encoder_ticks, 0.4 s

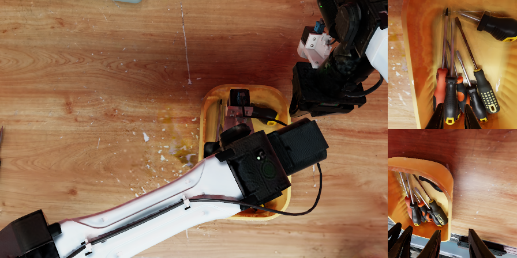R joints 15 117 98 -85 -15 8, 315 -189 112, -28 19 -94, 3 -98 -21, 32. L joints -62 124 106 -68 -9 -63, 226 -69 89, 17 2 -99, 1 -100 -2, 24. Camera 157 0 763, 18 0 -98, 4 -100 1
2218,3382,3168,1075,1876,2143,32,1342,3458,3259,1272,1949,1336,24

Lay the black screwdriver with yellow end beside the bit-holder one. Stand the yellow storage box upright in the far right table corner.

2249,3364,3021,1216,1865,2200,32,1341,3456,3141,1390,1950,1341,21
